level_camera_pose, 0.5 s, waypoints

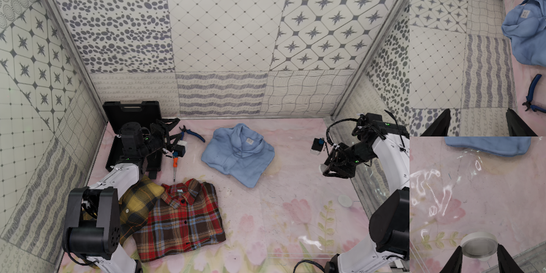R 413 706 438, -29 94 19, 44 -4 90, 43. L -108 645 573, 69 14 71, 1 98 -20, 67. Camera 893, -1 77 64, 100 1 0
R603676360471594519544496590043 L473661393569514571501598480067

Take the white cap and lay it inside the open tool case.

R577666370430565531536495593038 L502657380592486537516599499074
